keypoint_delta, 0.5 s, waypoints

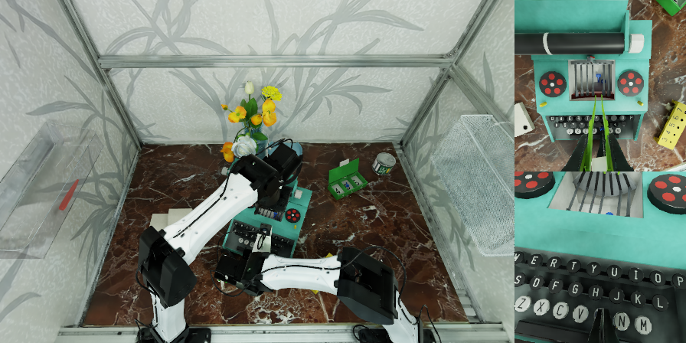R 19 820 326, 17 65 74, 97 0 -22, 2. L 40 667 404, 14 94 32, 93 -1 -36, 19. Camera 873, 0 79 61, 100 0 0

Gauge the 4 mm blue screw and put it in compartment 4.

R501480500503509490494509492 L499500500498500502506500499
